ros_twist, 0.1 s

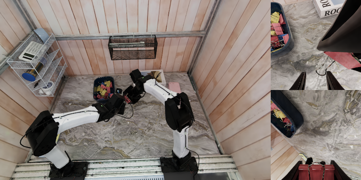R 368 -21 143, 9 56 -82, -58 -64 -50, 49. L 340 23 125, 69 -19 -69, -28 -96 -2, 34. Camera -142 -72 857, 64 -1 -77, -4 -100 -2

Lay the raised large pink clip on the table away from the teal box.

right_twist: {linear: {x: 0.015, y: 0.006, z: 0.013}, angular: {x: 0.07, y: -0.04, z: 0.04}}
right_gripper: {position: 0.043}
left_twist: {linear: {x: -0.058, y: 0.031, z: 0.043}, angular: {x: -0.05, y: 0.00, z: -0.05}}
left_gripper: {position: 0.033}
